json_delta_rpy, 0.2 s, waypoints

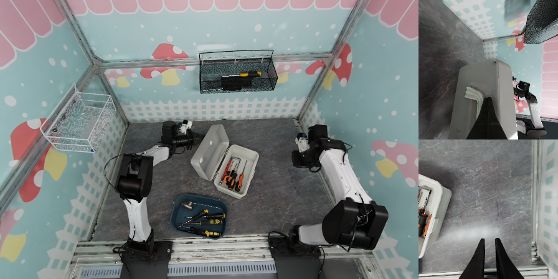R 306 -358 172, 32 -3 -95, -7 -100 0, 17. L 468 63 169, 29 -94 -20, -9 -23 97, 0. Camera -109 42 890, 62 -1 -79, -3 -100 -1

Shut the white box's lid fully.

{"right": {"rotation": {"roll": 0.0, "pitch": -0.1, "yaw": 0.1}, "grip": 0.19}, "left": {"position": {"x": 0.6, "y": 0.4, "z": -4.8}, "rotation": {"roll": 0.3, "pitch": 0.9, "yaw": 0.3}}}
